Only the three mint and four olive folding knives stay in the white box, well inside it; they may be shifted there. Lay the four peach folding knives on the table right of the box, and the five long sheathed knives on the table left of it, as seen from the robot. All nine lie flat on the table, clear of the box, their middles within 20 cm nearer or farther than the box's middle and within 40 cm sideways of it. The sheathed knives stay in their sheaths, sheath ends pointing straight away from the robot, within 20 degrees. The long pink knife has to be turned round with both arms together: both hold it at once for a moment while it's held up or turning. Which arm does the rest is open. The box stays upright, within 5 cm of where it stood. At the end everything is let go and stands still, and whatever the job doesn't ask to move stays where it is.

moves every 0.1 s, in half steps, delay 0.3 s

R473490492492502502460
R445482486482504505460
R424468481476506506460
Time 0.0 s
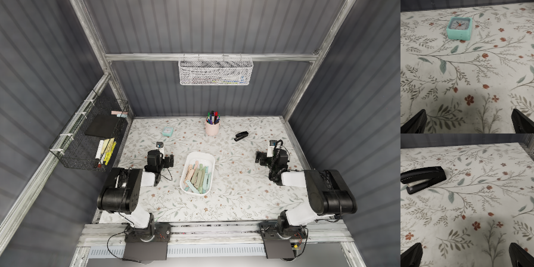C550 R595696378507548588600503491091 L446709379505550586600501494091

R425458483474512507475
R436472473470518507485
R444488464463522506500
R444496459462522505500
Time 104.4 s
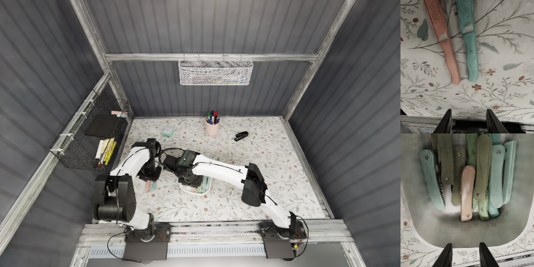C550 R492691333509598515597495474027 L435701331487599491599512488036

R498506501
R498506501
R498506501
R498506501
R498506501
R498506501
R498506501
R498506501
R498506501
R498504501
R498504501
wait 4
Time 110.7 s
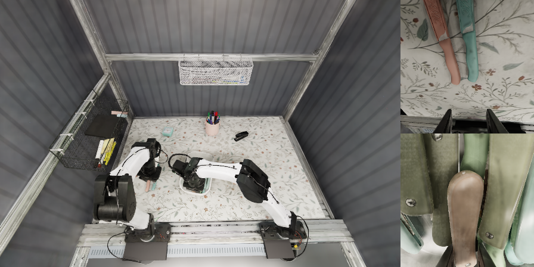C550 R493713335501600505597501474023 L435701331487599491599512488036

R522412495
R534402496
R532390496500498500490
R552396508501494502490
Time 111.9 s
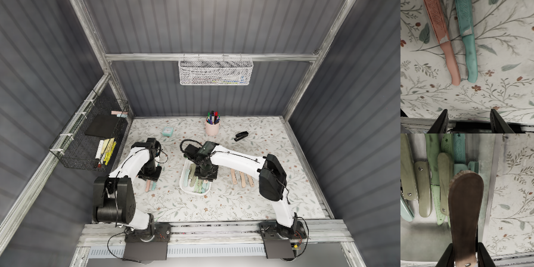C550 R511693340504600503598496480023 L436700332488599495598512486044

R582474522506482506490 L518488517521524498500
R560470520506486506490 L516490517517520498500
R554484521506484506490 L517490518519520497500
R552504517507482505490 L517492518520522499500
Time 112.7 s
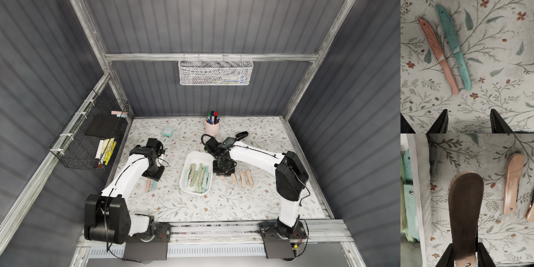C550 R531696346505600502600495493023 L440695336491598515594513470044

R497552515511490508490 L529480532532532496500
R493552513509494509490 L532476535536536495500
R493546513507496505490 L538472537540540494500
R496538509506498503490 L540468537544540493500
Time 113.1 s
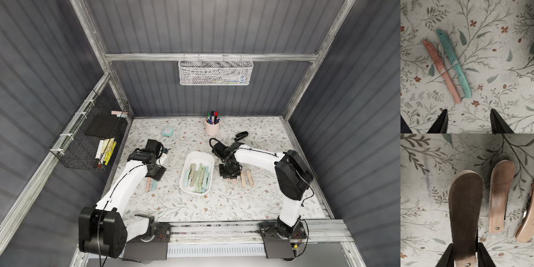C550 R538706347505600502600495498023 L443692339495596529590516460044

R496520509505498504514 L543468538545542494500
R499506507505500504514 L546468539545542494500
R500478504504500503512 L546468539546542493500
R503456501 L545468537546542493500
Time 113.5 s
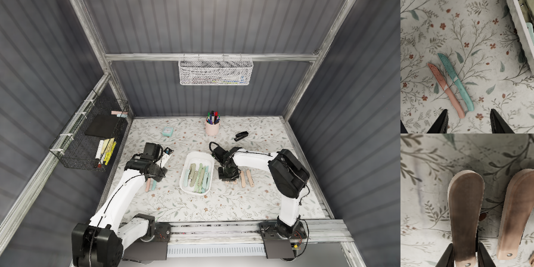C550 R537714347503600504600497500023 L447689342504589545583522448044

R503428501503500501500 L538470532544540493500
R498400505507502501500 L534470530542536494500
R495382507511502503500 L531472529540534494500
R484378508513504502490 L524474528538532495500
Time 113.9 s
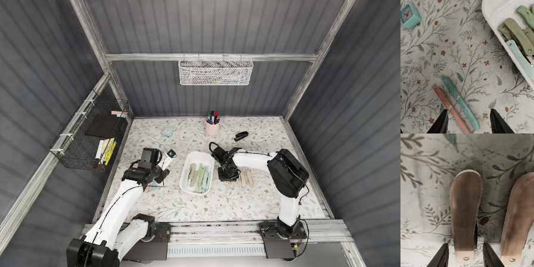C550 R537714348503600504600497500035 L453686345516580558573530438044

R480386509515508499490 L521472527538532495500
R476398506514508497495 L520472525537530494500
R463428511518512495500 L524470524539530493500
R450452517520514494500 L526470523539532493500
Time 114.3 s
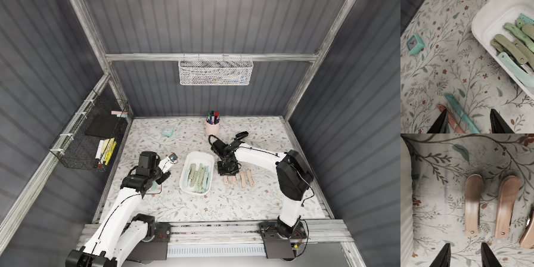C550 R534700351501600507600499500029 L456685347528571565563537432044

R441476525521516493500 L525470521540532494500
R436492529521518493500 L525468521540532494500
R435492535524520494500 L526466518540532494500
R434488538527520495500 L525464516540532494500
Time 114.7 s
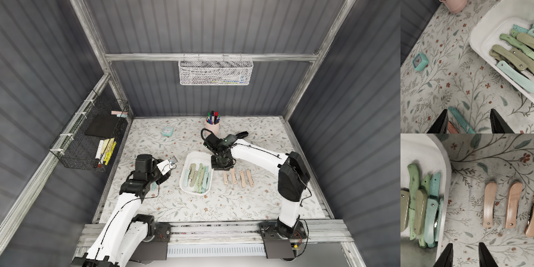C550 R524690353500599516600500498026 L459684349538561569556544430044

R430492539528518497500 L524464515542532494500
R434500538525516496500 L524464515542532494500
R442504536523516497500 L523466513540530494500
R462500527519514497500 L520466512534524496500
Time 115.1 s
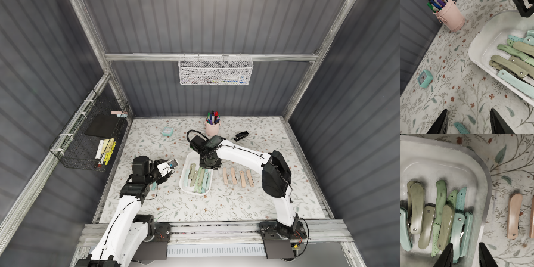C550 R511691357503597525600499493026 L461683351549551571548552429044

R489490517512512498500 L521464509538528495500
R503480510510508497500 L523466508545534494500
R507476510508508498500 L526470506549538494500
R505478509509506500500 L530468505552542495500
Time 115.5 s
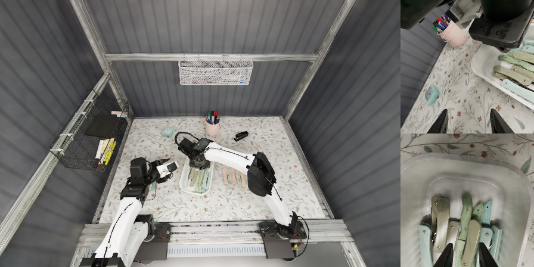C550 R501695361505595532599499488026 L464680352558540571542560432044

R506482508508506498500 L530458502556544495500
R506484506506504499500 L530452500559544496500
R505486504506504499500 L529454498561544495500
R502486504 L528454494561546495500
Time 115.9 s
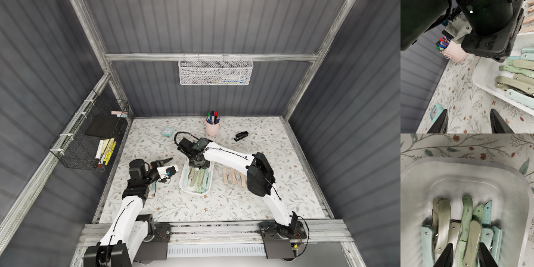C550 R501694361506594533599499487026 L468679353570528566534568435044

R499488503 L528454492561542495500
R498488501 L524454490559540496500
R497490499 L519454485553532497500
R499492498 L517456484550532496500
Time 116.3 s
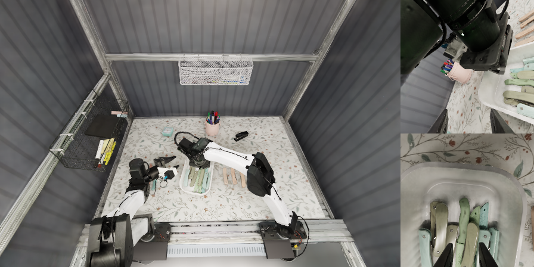C550 R502693362508593535599497485026 L472677355583513554525578443044

R499492498 L517460484548532497500
R500494500 L515468485541526496500
R500494500 L509466486534518500500
R500494500 L505462488530510500500
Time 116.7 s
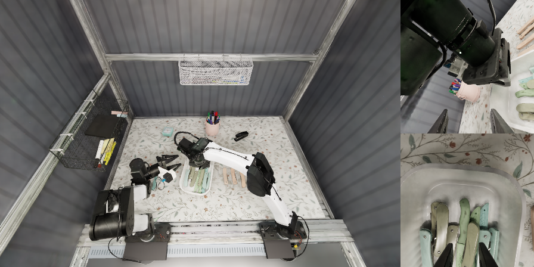C550 R502693362508593535599497484026 L476674354591501542520587455044

R500494500 L502472492521506500500
R500494500 L501484497512504501500
R502494499 L500490500506502499500
R500496500 L499494503
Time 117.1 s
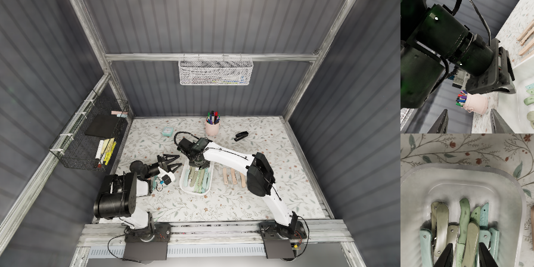C550 R502693362508593535599497484026 L478671353594496533517592464044

hold
hold
hold
hold
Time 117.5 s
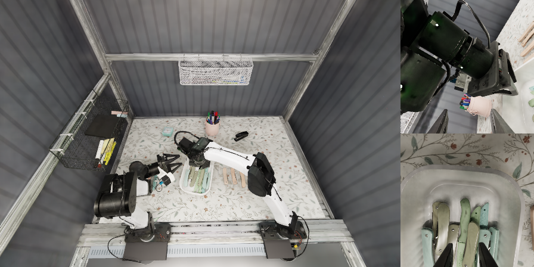C550 R502692362507593536599498484026 L478669352595495531516593467044

hold
hold
R504530512497494499500
R507556526497490499500
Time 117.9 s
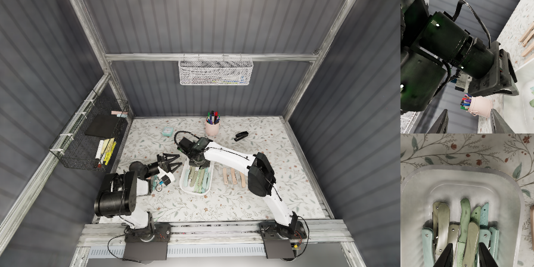C550 R502692362507593536599498484026 L478669353595494531516593468044

R508558523497490499500
R503566528498492501500
R497566529499494503500
R493570524
R494570519
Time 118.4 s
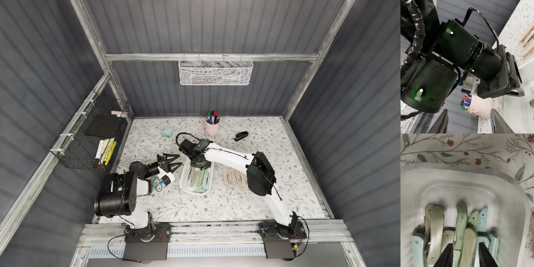C550 R503697363508593535599497487026 L478669353595494531516593468044

R497572515
R499574512495498498500
R503572510494498497500
R502566508494498497500
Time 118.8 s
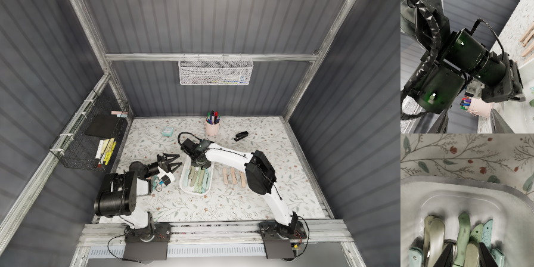C550 R503701367505592538599500489026 L478669353595494531516593468044

R503558505494498497500
R503558505494500497500
R503560505493500495500
R504564507493500495500
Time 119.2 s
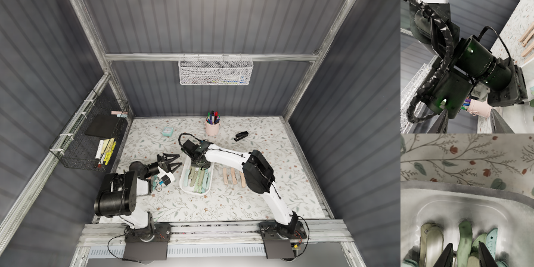C550 R502704368504592538599500489026 L478669353595494531516593467044

R504560507493500495500
R503548505494500497500
R501540506
R500538504
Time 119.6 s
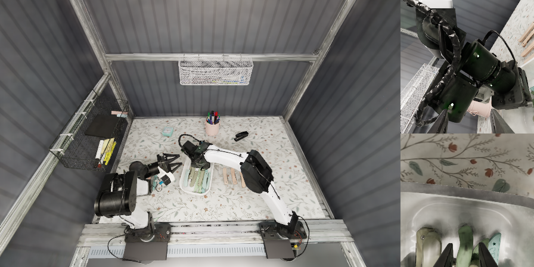C550 R502708369505593538599499489026 L478669353595494531516593467044

R500538504
R500538504
R501532502
R499516503
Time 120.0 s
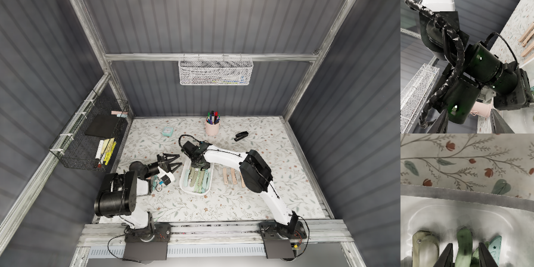C550 R503709369505593537599499489026 L478669353595494531516593467044

R497504499
hold
hold
hold
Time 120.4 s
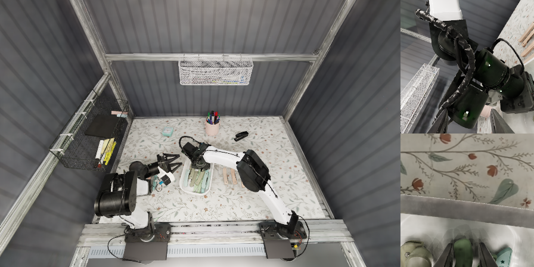C550 R503713370506593535599497489026 L478669353595494531516593467044

hold
R502500499500500500474
R502500499500500500474
R502500499500498500483
R502500499500498500483
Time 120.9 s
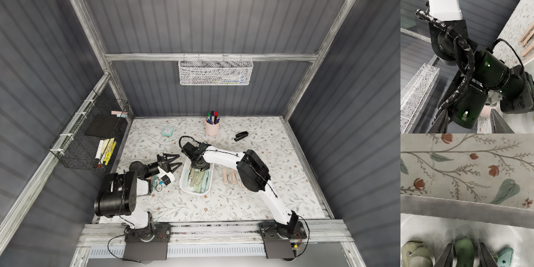C550 R503713370506593535599498489022 L478669353595494531516593467044

R502500499500500500483
R498484501
R496468505
R497440504
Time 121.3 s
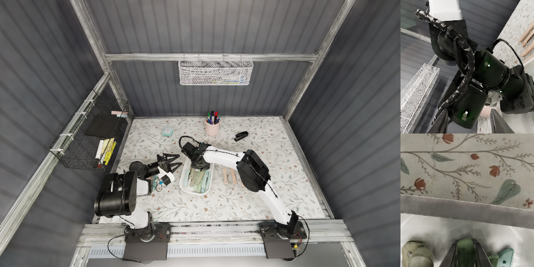C550 R502713370506593535599498490018 L478669353595494531516593467044

R500416500
R507422496
R513412491497500499490
R514398492497500504490
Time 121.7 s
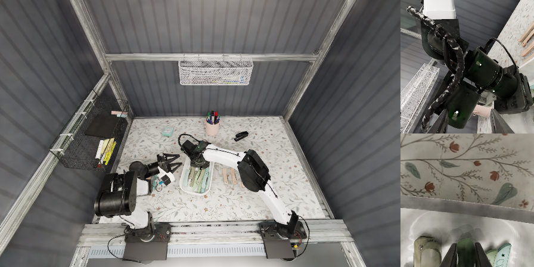C550 R501709371505593536599499490018 L478669353595494531516593467044

R512396493498500505490
R512402498496496522490
R513410500492494536490
R515420499487490548490
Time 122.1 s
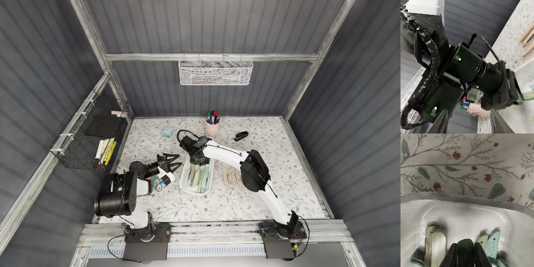C550 R502701371506594534599497490018 L478669353595494531516593467044

R506424506486490555490
R494430506486486559490
R485434501487484561490
R483434498488484563490
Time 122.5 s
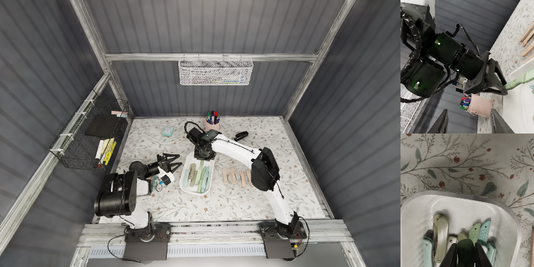C550 R506692371493596528599510490018 L478669353595494531516593467044

R483428498489484565490
R482426500489484565490
R483424502490482566490
R481430499490482566490
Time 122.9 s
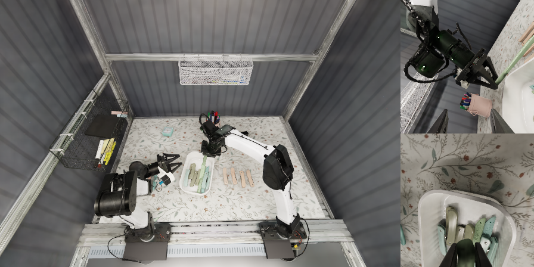C550 R510688373469593518594533490018 L478669353595494531516593467044

R483436493490482566490
R480436492493482567490
R480432492493482567490
R481426494494482569490 L527502508
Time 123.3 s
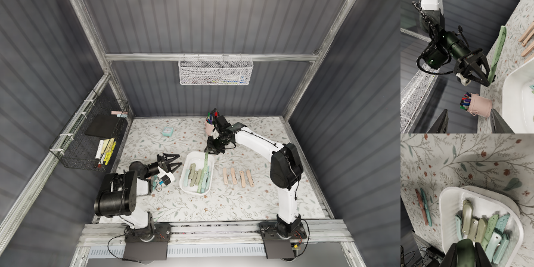C550 R511685375445583508582556489018 L478669353595494531516593468044

R482424496495482571490 L553504519
R486424494494482569490 L576506528
R487426493492482570490 L581510534
R490430494491482568490 L578514540496494502500
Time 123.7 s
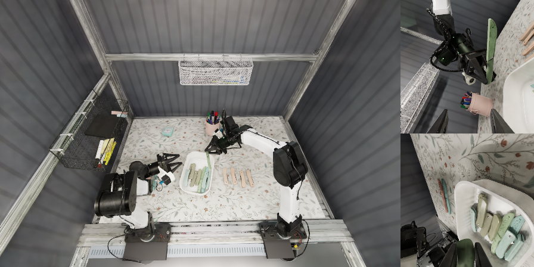C550 R512685376425566499565574486018 L479669353595494532517593468044

R493436495489482569490 L577514543496492502500
R497444495488482567490 L578512540498492501500
R498450496487482566490 L577512538498494501500
R497458495492482549490 L553510526
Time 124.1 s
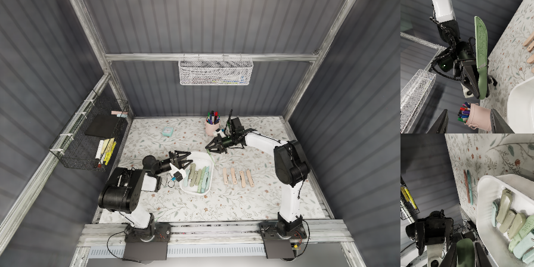C550 R512681377409542493542589483018 L493670357595494529516593468044

R497456495500484534490 L547502525
R498452492507488521490 L546498518
R502458490508490514490 L549496519
R503474489505492509490 L548498513
